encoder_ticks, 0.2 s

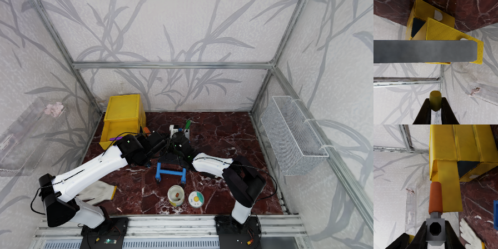R joints 46 100 58 32 -11 84, 344 93 236, 54 83 -14, -2 -16 -99, 22. L joints -50 87 85 -76 -60 95, 294 176 291, 74 47 -48, -59 80 -13, 14. Camera -119 -61 903, 63 -1 -77, -1 -100 1
2576,3180,2711,2415,1920,3003,22,1476,3034,3014,1180,1361,3131,14

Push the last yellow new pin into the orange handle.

2576,3180,2711,2415,1920,3003,15,1477,3029,2983,1217,1374,3140,7
